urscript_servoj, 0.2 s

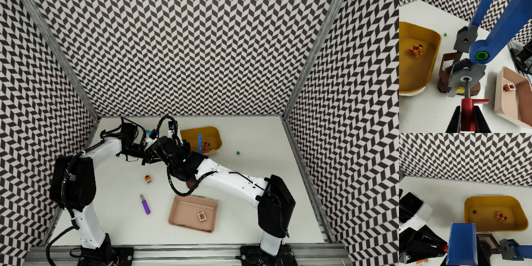R joints 56 101 87 -22 43 26, 359 39 262, 88 13 -45, 14 -99 0, 12. L joints -8 109 77 -42 65 52, 359 100 152, -3 -92 -39, -93 -12 35, 14. Camera -114 -56 892, 63 0 -77, -1 -100 -1
servoj([0.9813, 1.7623, 1.5202, -0.3885, 0.7449, 0.4595]) # right
rq_move(223) # right
servoj([-0.1332, 1.9035, 1.3430, -0.7413, 1.1430, 0.9057]) # left
rq_move(216) # left

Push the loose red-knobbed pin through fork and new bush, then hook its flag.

servoj([0.9692, 1.7664, 1.4718, -0.3211, 0.7347, 0.4511]) # right
rq_move(255) # right
servoj([-0.1356, 1.8962, 1.3435, -0.7229, 1.1271, 0.8784]) # left
rq_move(255) # left
